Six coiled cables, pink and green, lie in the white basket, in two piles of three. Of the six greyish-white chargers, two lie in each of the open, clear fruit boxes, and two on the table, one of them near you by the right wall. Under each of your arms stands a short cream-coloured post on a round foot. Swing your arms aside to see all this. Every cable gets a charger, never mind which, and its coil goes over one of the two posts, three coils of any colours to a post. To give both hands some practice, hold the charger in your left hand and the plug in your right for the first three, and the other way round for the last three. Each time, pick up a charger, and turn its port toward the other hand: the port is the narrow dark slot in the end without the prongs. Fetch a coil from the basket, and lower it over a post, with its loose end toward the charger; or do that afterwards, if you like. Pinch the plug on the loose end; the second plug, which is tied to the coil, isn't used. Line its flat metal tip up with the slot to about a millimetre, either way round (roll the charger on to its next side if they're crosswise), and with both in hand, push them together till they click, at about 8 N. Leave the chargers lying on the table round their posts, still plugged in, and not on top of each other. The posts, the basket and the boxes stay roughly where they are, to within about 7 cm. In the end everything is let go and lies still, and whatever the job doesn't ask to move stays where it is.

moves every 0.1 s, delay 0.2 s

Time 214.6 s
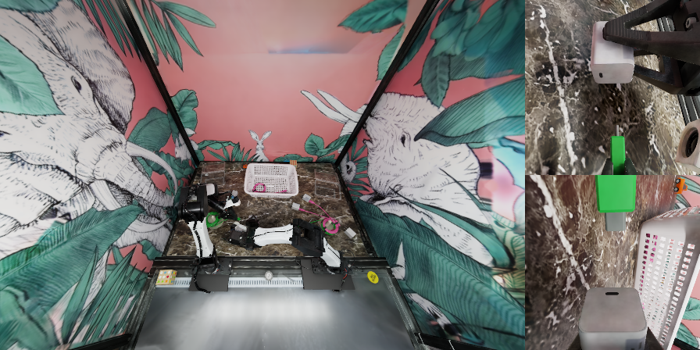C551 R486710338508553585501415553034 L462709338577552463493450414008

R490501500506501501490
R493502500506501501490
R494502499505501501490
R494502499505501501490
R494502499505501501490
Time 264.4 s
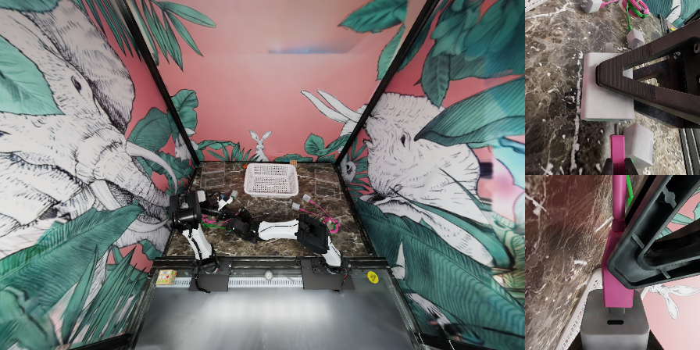C551 R473700347484548586457418538034 L460702340592539494515450415008

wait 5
L501500498
L502500497
L502500497
L501501497
L501501497
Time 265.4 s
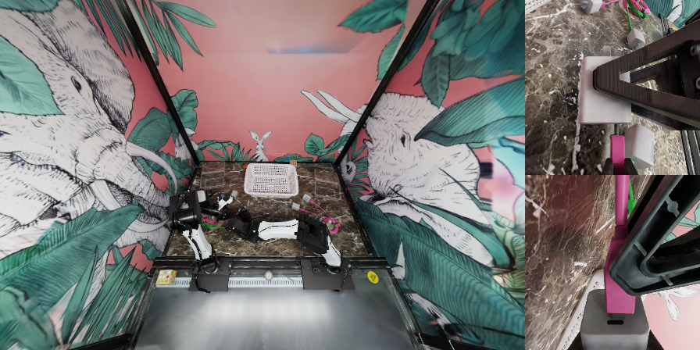C551 R473700347484548586457418538034 L461702340592539494515451414008

L501502496
L501502497
L501501498
hold
hold
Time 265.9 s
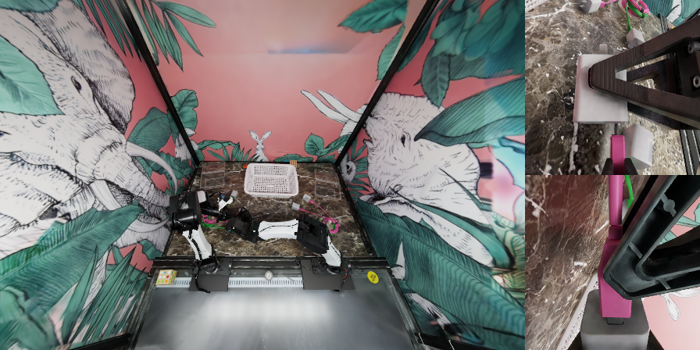C551 R473700347484548586457418538034 L461702339592539494515450415008

L502500501
L504499502
L503499502
L502499501
hold
hold
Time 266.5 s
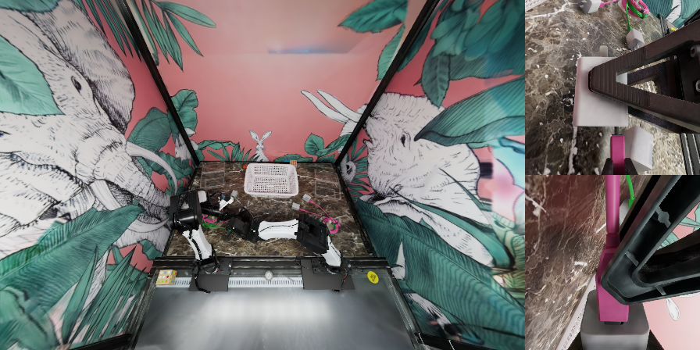C551 R473700347485548586457418538034 L462702340592539493515450415008

hold
R494501495498497502490 L504496503501500498493
R488503490496495503490 L508492506502500496493
R482505485495492505490 L509489508502499494493
R475507480493490506490 L510485510502497493493
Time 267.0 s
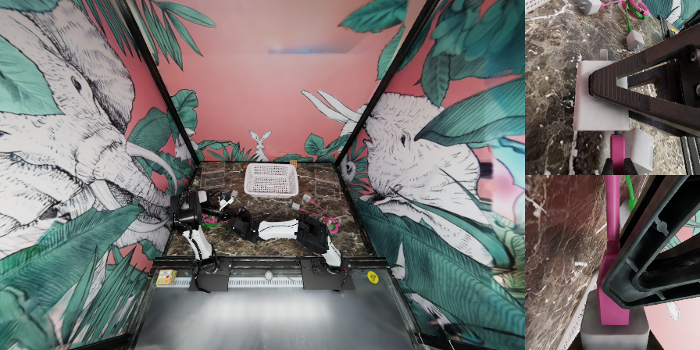C551 R473700347485549586456419538034 L462702340592539494515450415008

R475506480493490507490 L509485510502497492493
R476506480493490507490 L509485510502497492493
R476506481493490507490 L508485510503497493493
R476506481494490506490 L508485509502497493493
R476506481494490506490 L508485509502497493493
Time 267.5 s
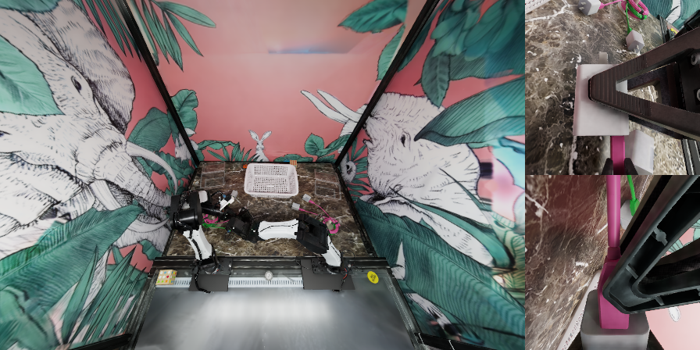C551 R473700347485549586456419538034 L463702340592539493515450415008

R482504485495493505490 L506488508502498494493
R486502489496495504490 L505491506502499496493
R490502492497496503490 L504492505502499497493
R492501494498497503490 L503494504501499497493
R494500496499498502490 L502495503501500498493
R496499498 L502496503
R498499499500500501490 L501497502500500499493
R500498501 L500498501500501500493
R502498502501501501490 L500499501
R501498502
R501498502
R501499501
R501499501
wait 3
L500501498
L500501498
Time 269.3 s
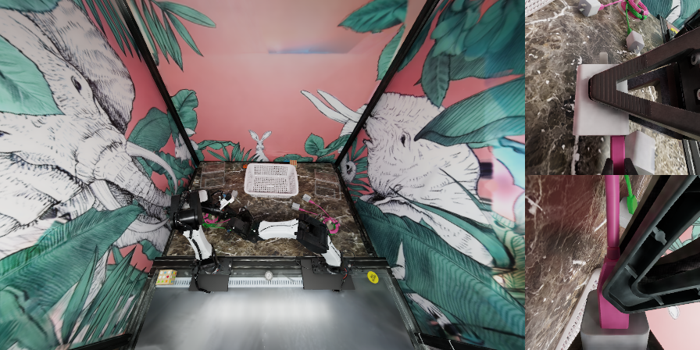C551 R473700348485548587457418538034 L463701341592539493514451414008

L500501498
L500501498
L500501498
L500501498
L500501498
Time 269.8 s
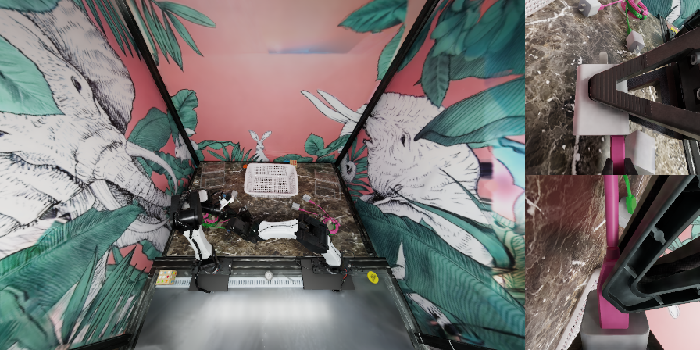C551 R473700348485547587458418538034 L463701341592539493514451414008

hold
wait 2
R501499500499500499529
R502499500499500499529
R502498500500501499521
R504497501 L499502501
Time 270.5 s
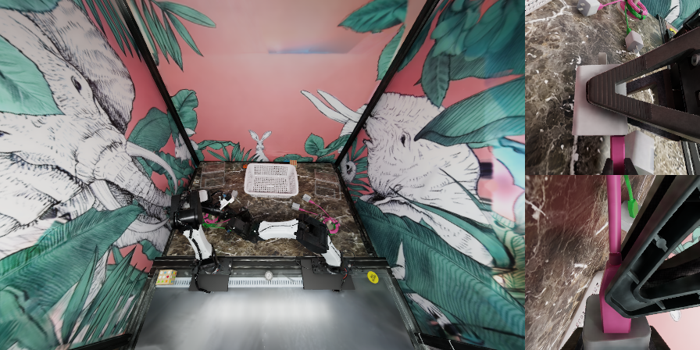C551 R472701347483549585458418539061 L463701340592538492514449415008

R507493499 L499502502
R510490496 L499502502
R518482491 L499502502
R526476485 L499502502
R534473485 L499503502503500502493
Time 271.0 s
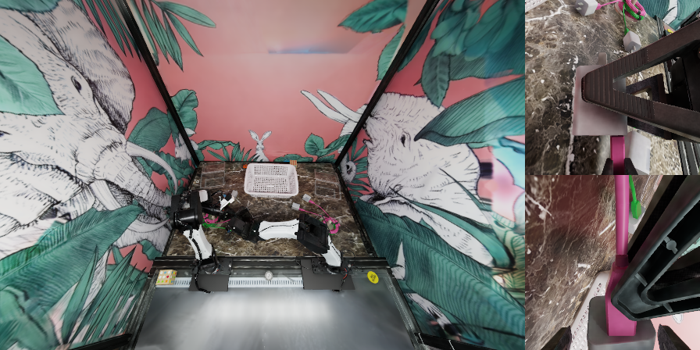C551 R474700346483550585457419540061 L463701340592538492513449415008

R538472488 L500504502504499504493
R535478493502502498500 L500504502504499504493
R537481496502502497500 L501505502506500507493
R539483497502502497500 L501505504509500510493
R542484497502502497500 L502506504511500512493
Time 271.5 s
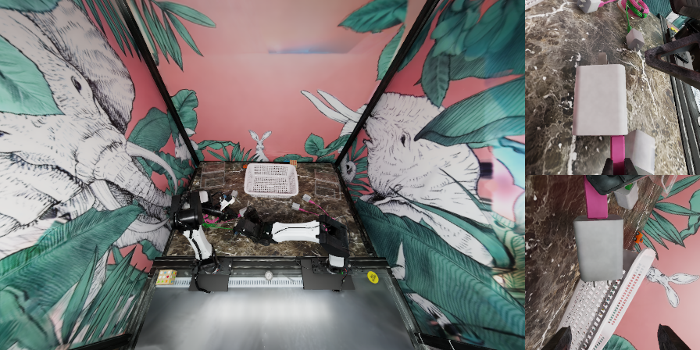C551 R488688340482549585459418539061 L464703340591540494516451414008

R542481499502502497500 L502509505513500515493
R541480499502501497500 L501512508514499517493
R535485502502501496500 L500511509512499516493
R529491502501501495500 L499513512514498517493
R523496502501501494500 L499514514516497519493
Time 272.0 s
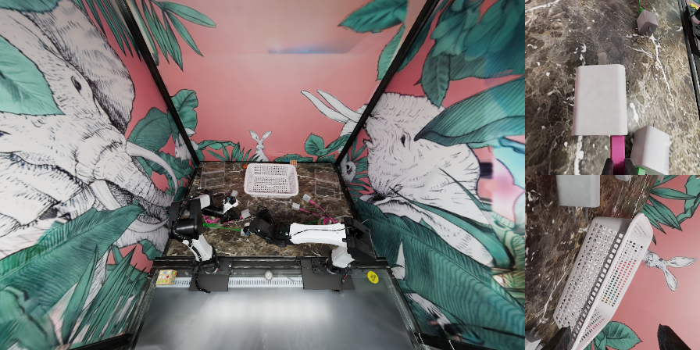C551 R501680338481548586461416538061 L466706338585553498519464409008

R516502502500501494500 L500516513519497521493
R512504502500501494500 L499515516521497522493
R507504503501501495500 L497515520519496519493
R506504503501501496500 L496514522517495516493
R505504503501500496500 L495510522514495512493
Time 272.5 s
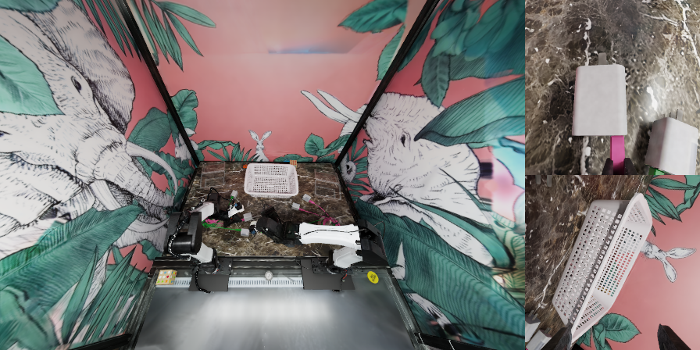C551 R505678338482548586460417539061 L468714337571570506523485404008

R505504503501500496500 L495507521512495509493
R504502503501501497500 L495503521511496506493
R502500502 L496503519510497504493
L497504516509498503493
L498505514507498503493
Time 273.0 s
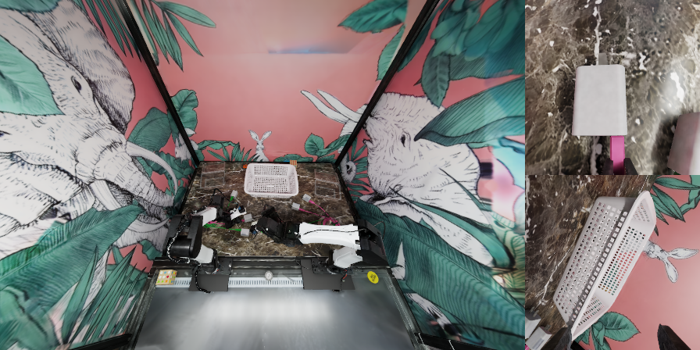C551 R506679338483549586457418538061 L467718339566574512526492404008

L498506513506498503493
L498503513506498502493
L497501512505498502493
L497500512505498503493
L497500511504498503493
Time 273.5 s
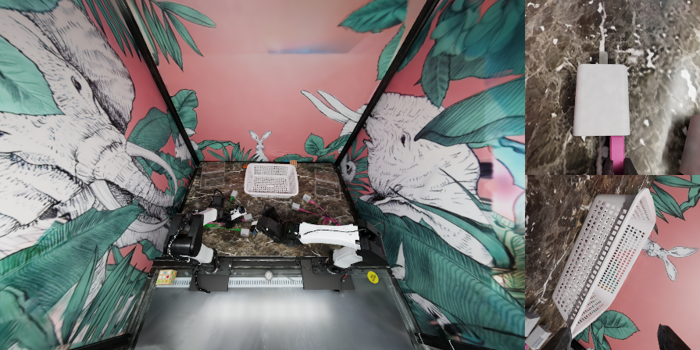C551 R507678338484548586457418538061 L467720339566574514526495404008

L497500511504498503493
L497500511504498503493
L497500510504498502493
L497500508503498502493
L498500505
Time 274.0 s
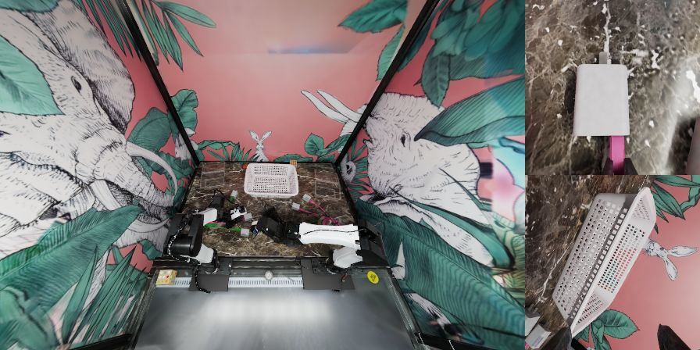C551 R507678338484548586457418538061 L467720341565574516527497404008

L499500503
hold
hold
hold
hold
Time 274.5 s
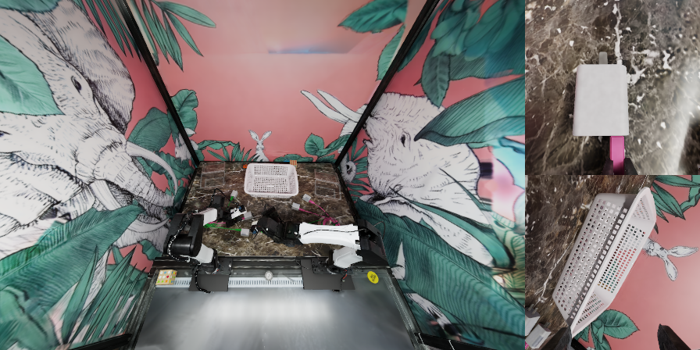C551 R507678338484548586457418538061 L467720342564574518528499404008

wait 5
L499500499500500501514
L499500499500500500514
L499500499500500500511
L502498499
L501491498
L500484498
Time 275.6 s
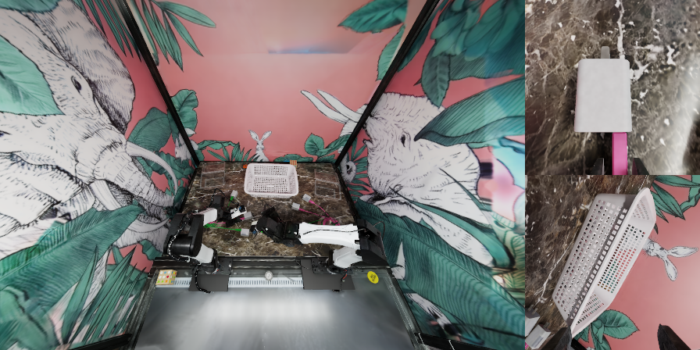C551 R507678338484548586457418538061 L466721342562576519529500404020

L498467498
L497453500
L495442499
L495439494
L496450489496502498500
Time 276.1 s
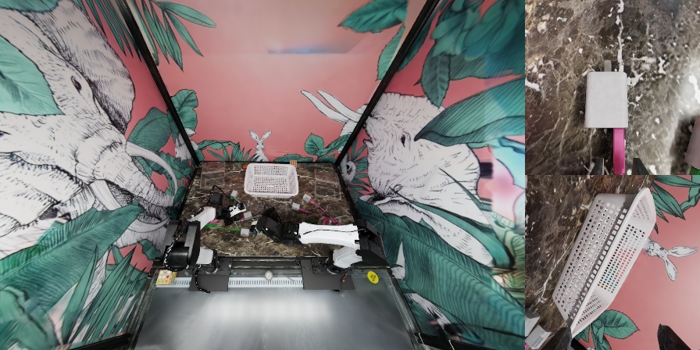C551 R507678338484548586457418538061 L465709344562575521529502404020

L498462486495502498500
L500480486494502497500
L501490488496502497500
L502494493498502497500
L502493497500502497500
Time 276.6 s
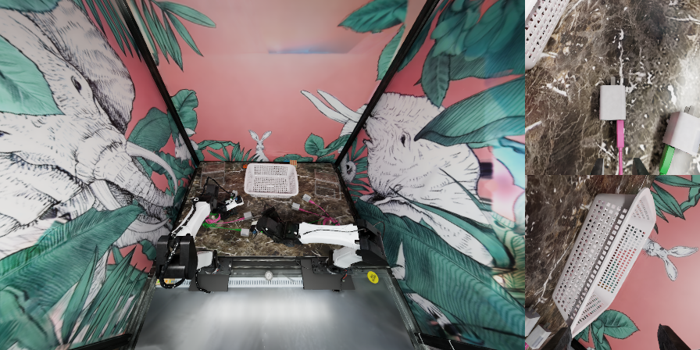C551 R507678338484548586457418538061 L463696342561577518529499404020

L502492500501501497500
L502492501502501496500
L503493502502501497500
L502495501502501497500
L502496501
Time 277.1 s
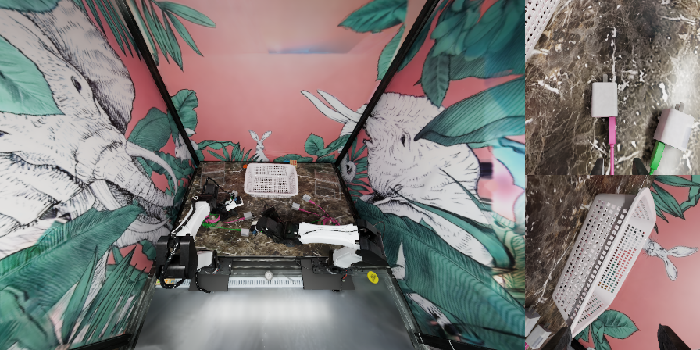C551 R507678338484548586457418538061 L463695341563576517529498404020

L501497500
hold
hold
hold
hold
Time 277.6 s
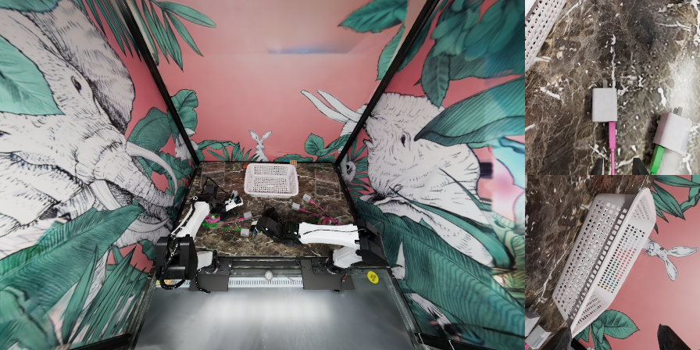C551 R507678338484548586457418538061 L464694341564575517528499404020

hold
hold
hold
hold
hold
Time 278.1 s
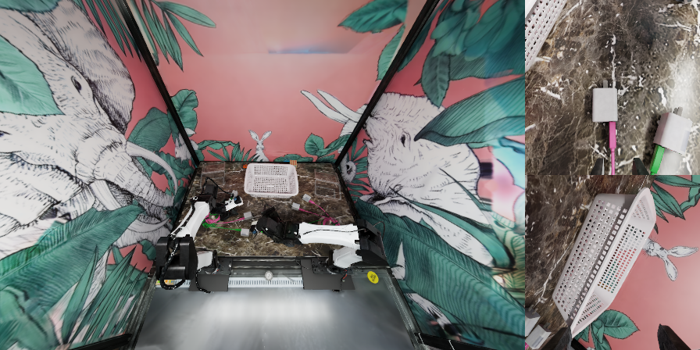C551 R507678338484548586457418538061 L464694341564575517528499404020

hold
hold
hold
hold
hold
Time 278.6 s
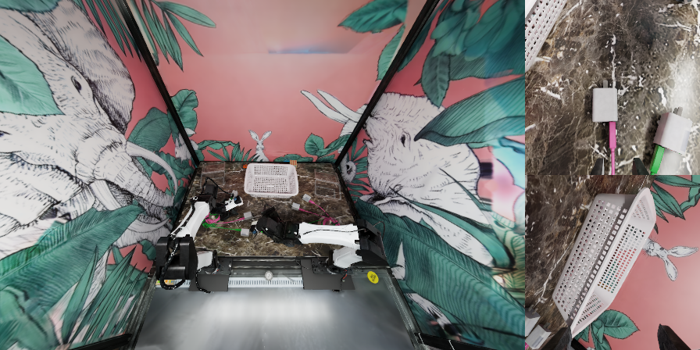C551 R507678338484548586457418538061 L464694341564575517528499404020

done
